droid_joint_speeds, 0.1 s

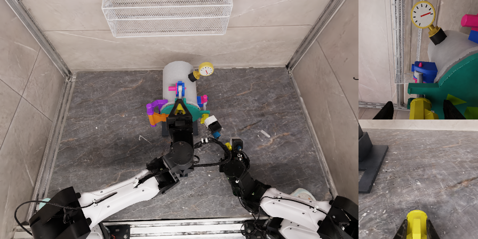R joints 45 77 13 31 40 22, 288 -176 74, 91 -1 -43, 0 -100 1, 21. L joints -57 93 56 42 -59 89, 349 15 294, 100 0 2, 2 -8 -100, 54. Camera 33 30 838, 45 -2 -89, -4 -100 0

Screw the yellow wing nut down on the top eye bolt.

[0.00, 0.00, 0.00, 0.00, 0.00, 0.00, 0.89, 0.00, 0.00, 0.01, 0.00, 0.00, -1.91, 0.41]
